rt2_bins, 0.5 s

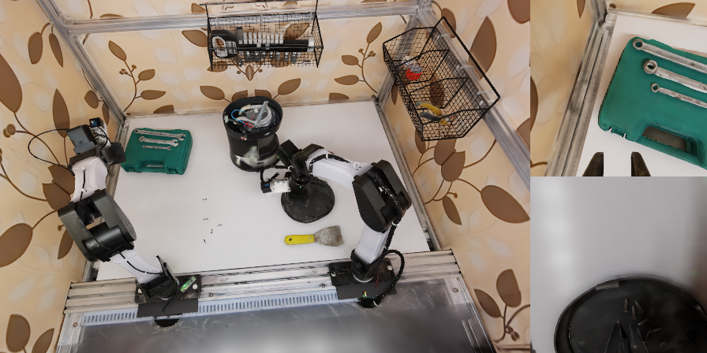R 254 -107 59, -2 18 -98, 100 -2 -3, 5. L 424 474 173, 69 13 -71, 18 -98 -1, 19. Camera -190 -1 956, 52 -2 -86, -8 -100 -2

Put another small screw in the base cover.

0 127 119 115 127 129 128 255 128 128 128 128 128 128 204
